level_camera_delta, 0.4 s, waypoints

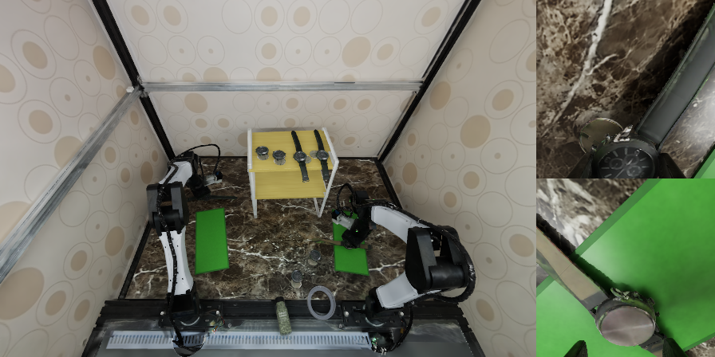R 340 833 367, 0 100 0, 75 0 66, 50. L -289 840 593, 13 98 13, 55 4 -84, 44. Camera 876, 1 77 64, 100 -1 0

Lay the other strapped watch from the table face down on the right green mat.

R481462498497505508499 L509430470504492495495
